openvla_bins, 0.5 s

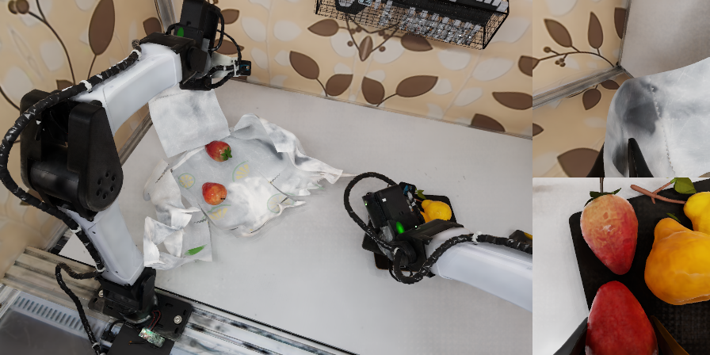R 260 128 744, 20 7 98, 94 28 -21, 50. L -160 -251 779, -18 -25 95, -5 97 24, 13. Camera 710, 0 -60 -80

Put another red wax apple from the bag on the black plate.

128 128 128 129 128 128 121 128 128 128 128 128 128 0
